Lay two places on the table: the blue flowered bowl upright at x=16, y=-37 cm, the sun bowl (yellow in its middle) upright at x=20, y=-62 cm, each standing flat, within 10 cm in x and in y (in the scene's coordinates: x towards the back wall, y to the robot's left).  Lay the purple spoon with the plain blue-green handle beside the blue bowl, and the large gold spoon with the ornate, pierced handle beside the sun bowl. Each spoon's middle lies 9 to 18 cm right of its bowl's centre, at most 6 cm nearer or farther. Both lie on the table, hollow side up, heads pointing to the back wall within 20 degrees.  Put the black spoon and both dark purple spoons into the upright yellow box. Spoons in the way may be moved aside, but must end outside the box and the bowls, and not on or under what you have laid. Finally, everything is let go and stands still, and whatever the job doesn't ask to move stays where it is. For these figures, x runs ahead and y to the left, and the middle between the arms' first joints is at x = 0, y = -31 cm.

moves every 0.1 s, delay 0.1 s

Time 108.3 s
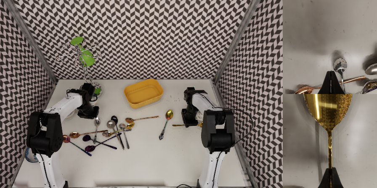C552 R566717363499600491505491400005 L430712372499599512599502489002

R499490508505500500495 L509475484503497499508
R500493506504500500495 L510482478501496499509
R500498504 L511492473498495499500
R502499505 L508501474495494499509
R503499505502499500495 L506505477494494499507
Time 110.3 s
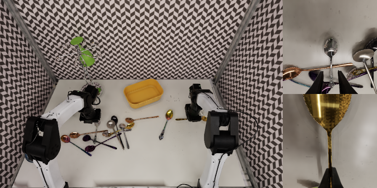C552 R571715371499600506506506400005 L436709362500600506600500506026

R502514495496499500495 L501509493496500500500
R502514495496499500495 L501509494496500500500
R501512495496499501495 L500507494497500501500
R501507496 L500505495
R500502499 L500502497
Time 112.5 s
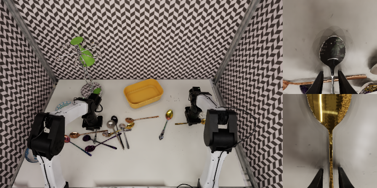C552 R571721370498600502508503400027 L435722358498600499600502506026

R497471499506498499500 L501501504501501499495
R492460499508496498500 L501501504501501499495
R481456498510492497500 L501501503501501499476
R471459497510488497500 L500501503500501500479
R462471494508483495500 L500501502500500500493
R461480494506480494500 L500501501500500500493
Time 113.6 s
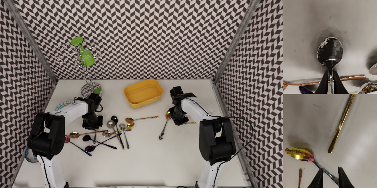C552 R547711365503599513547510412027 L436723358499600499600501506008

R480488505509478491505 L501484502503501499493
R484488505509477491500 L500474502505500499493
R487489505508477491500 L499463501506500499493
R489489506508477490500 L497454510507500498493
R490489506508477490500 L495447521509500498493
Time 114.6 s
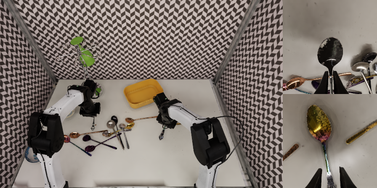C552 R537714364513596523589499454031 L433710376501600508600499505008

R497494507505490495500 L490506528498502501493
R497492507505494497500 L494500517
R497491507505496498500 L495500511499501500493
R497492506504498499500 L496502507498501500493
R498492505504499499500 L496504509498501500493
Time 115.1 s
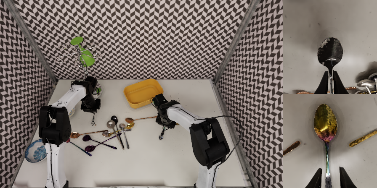C552 R537714365514596524591496460031 L431715384500600505600500503008

R497492505504499500500 L496507506
R497492505504499500500 L497506503498501501493
R497493505504499500500 L498502502499501500493
R498493504503500500500 L498500503499501500493
R499493503 L498499503
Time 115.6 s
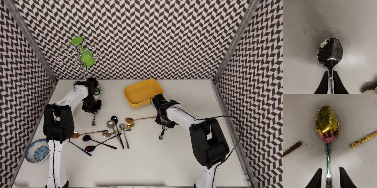C552 R537714365515595526592496461031 L430721384499600501600501501008

R500494502 L498498503
R500494502 L498499502500500500493
R499495502 L498499502
R499497501 L498500502500500500493
L498500503
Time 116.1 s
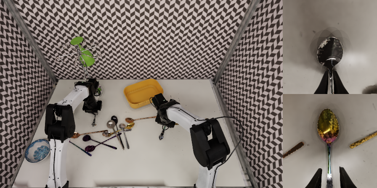C552 R537713366515595527592497461031 L430723384499600499600501501008

L498500502
L498499502
L498499501
L498499502
L498500502
L498499502
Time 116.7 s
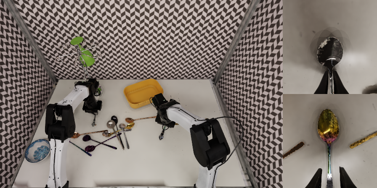C552 R537712366515595528592497461031 L430723384499600499600501500008

L498500501
L498500501
L498500501
hold
hold
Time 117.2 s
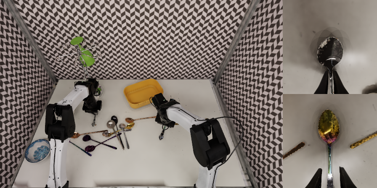C552 R537712366515595528592497461031 L430723384500600499600500501008

hold
L499500500500500501521
L499500500500500501521
L499500500500500501516
hold
hold
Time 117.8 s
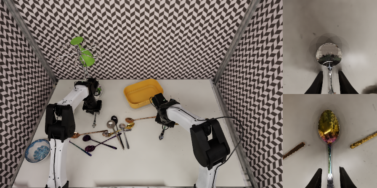C552 R536712366515595528592497460031 L430722385500600499600500501028

hold
hold
hold
L500496500501500500500
L500492500502500500500
L500487500504500499500
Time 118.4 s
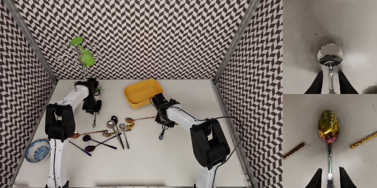C552 R537712366515595528592497460031 L430723385499600500600501501028

L501483500505500498500
L501472500508500498500
L501461502512501498500
L498448503517504499500
L496437505521506500500
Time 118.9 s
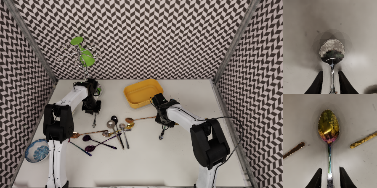C552 R537712366515595528592497460031 L429718384498600506600502499028

L489436504522510503500
L482440502521512505500
L474453495516514508500
L469462491513515510500
L466472488510516511506
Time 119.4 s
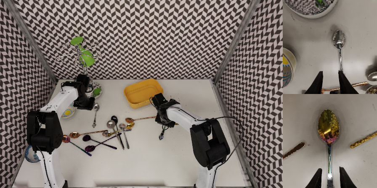C552 R537712366515595528592497460031 L419704381492597522599511487029

L465476487508517512506
L468480489507518512500
L471482491506518512500
L477484493505518511500
L481485494505518511500
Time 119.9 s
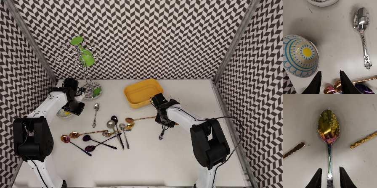C552 R537712366515595528592497460031 L406703375483596524593524471033

R500504501 L485486496504518511505
R500509503 L487486497504518511505
R500514504 L490486500504518511500
R500519505 L492486500504516510500
R500520504 L495485501504513507500
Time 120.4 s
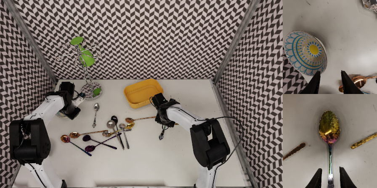C552 R536712367514594530592499460031 L400706373475594524580534450038

R502524502 L497485502504512506500
R504526501 L498485502504512506500
R505525500497500499500 L499486501504510505500
R505526498497500499500 L499487500503509505500
R505526498496500498500 L499488501503509505500
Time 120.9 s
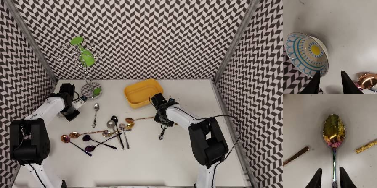C552 R535714369513594531592500460031 L398707372471592524570538440038

R505527498496500498500 L500489501503508504500
R506527499496500498500 L501492501503507503500
R506523499497500499500 L503491501503505501500
R506521498497500499500 L504490501504503500500
R507520496496500498500 L504489502504502499500
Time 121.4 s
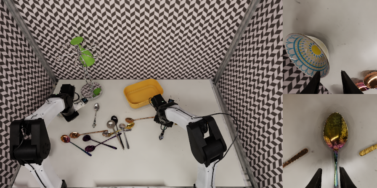C552 R535717370513594531592500460031 L397707372469592525565539435038

R507520495496499498500 L504489502504502499500
R507520495496499498500 L505489501504502499500
R507520495496499498500 L505489501504501499500
R506517496496500498500 L504490501504501499500
R503509498 L503490501504501499500
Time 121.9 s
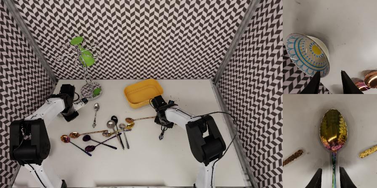C552 R537721369515595528592498460031 L397706372469591526565540435038

R500502500 L503493501503500499500
L503497501
L502501501
L502502500
L502502500
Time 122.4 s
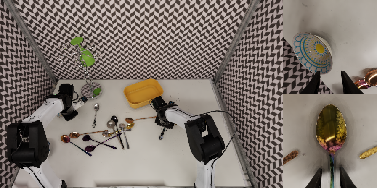C552 R537721369515595528592497461031 L397704373469591528565542436038

L502502500
L501502500
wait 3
L498506502
L497510505
L495518509
L492527511
L491533510
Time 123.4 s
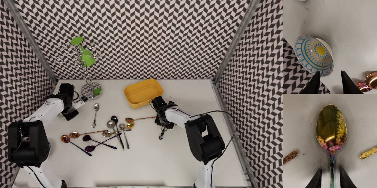C552 R537721369515595528592497461031 L398706375469590530565543437038

L489532509
L491522506499501500462
L494513505499501500462
L497508503499502501486
L497508501
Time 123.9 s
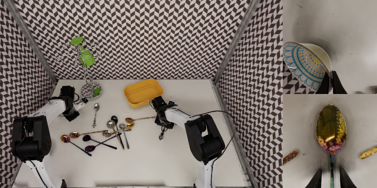C552 R537721369515595528592497461031 L396712377470591529565542437005

L497508501
L496507501
L497507501
L498507500
L498507499
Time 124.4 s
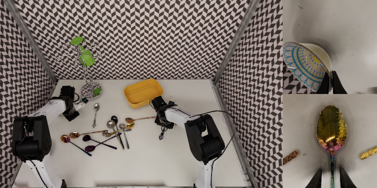C552 R537721369515595528592497461031 L395713378469590530564544437005

L499506497
L499506497
L499506496
L500496496499500499496
L501486495500501499496
L506473493501503500496
L511459490502506500496
L514451489504507500496
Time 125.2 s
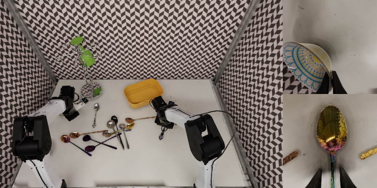C552 R537721369515595528592497461031 L395712377469591529563542435005

L523445489505510500496
L531441493508513501496
L537442493509514501496
L541448491508515501496
L541454489508514500496
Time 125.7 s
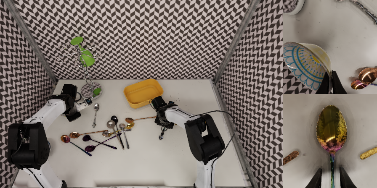C552 R537721369515595528592497461031 L408701371477592532551540424005

L540460488507514500496
L541466485506513500496
L542470484505513499496
L542472484504513499496
L542473484505513498496
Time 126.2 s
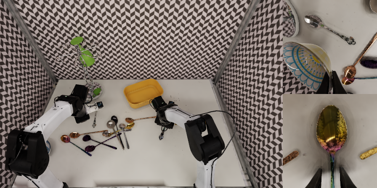C552 R537721369515595528592497461031 L424698366483593533538537415005

L542473483505513498496
L541473483505513497496
R500501500500500500468 L542473483505513497496
R500501500500500500468 L542474484505513497496
R501500498499500500488 L542474484506513496496
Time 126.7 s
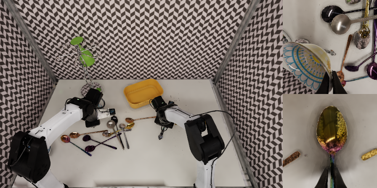C552 R536721369514595529592498460005 L443698358491595531520532407005

R502500497 L543473485506513496496
R502500497 L543472485506513495496
R502500497 L543472486506513495496
R502496498500500500496 L544471488507512494496
R502491498501500500496 L546470489507512494496
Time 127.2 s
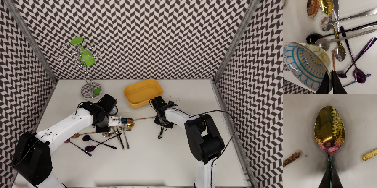C552 R536721369514595529592498460005 L457698351497596529504529404005

R501487498502499500496 L547472490507512493496
R503480497503499501496 L548474490506513493496
R505473496504499501496 L547478489505513494496
R506467495505499502496 L547478489505513494496
R515466491507498502496 L548477489505513494496
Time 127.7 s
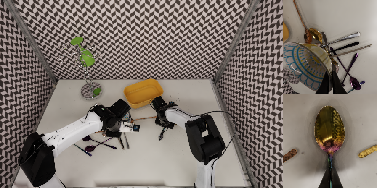C552 R538719367515595527592497461005 L476697344506596528486529405005

R523467487508497503496 L548476488505513493496
R530473481507495502496 L549476488506514493496
R531476482508494502496 L549477487506514493496
R529478484509492502496 L550476487506514493496
R527480485509491502496 L551476488506514492496
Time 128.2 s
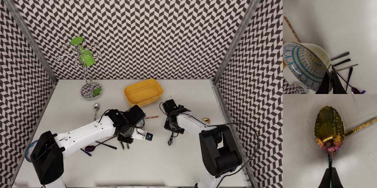C552 R551716356514595526593496463005 L491697338512596526471529409005

R527480487509490502496 L551475488506514492496
R527482488509490502496 L550475487506514491496
R527483487509490502496 L551474486506514491496
R527484486509489502496 L551474486506514491496
R526484486509489501496 L552474486506515491496
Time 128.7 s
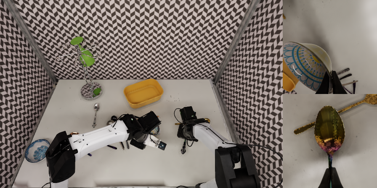C552 R565714345511596527595498469005 L508698332519595524456530415005

R526485486509488501496 L552474485506515491496
R526486486508488501496 L551475484506515491496
R526488485508487500496 L551475484506515491496
R527490484507487500496 L550478483506515492496
R526493483506486499496 L550481483506515492496
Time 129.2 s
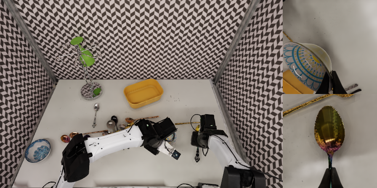C552 R580713334508595530597500476005 L528699326527594522441534427005

R525494483506486499496 L548483482505514493496
R523496485505486498496 L546488483505515494496
R521497486505486497496 L545491483505515494496
R518497490505486497496 L540491485505515494496
R513498494505486498496 L533492488505514494496
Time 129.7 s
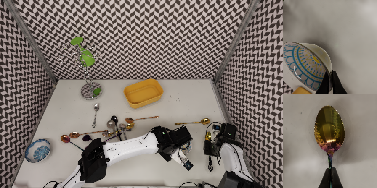C552 R591716325505596529599499484004 L542707320529594519428534439005

R510498497505486498496 L529491490505515494496
R506500500505487499496 L525488494506515492496
R503503501504488499496 L526485496506515490496
R501504504504489499496 L522486496506517490496
R501503506505490499496 L518491495506517492496
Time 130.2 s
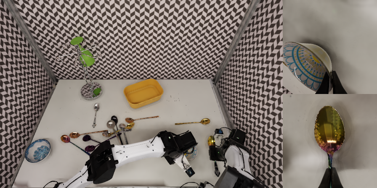C552 R594719322501596526600501495004 L547711319533593517419537454005

R502501508506492499496 L514492495505515493496
R503500509507494499496 L510491494504512495496
R502500510507496499496 L505493493502509496496
R501500510506497499496 L502495492501508498496
R501499509505497498496 L500495491500507499496
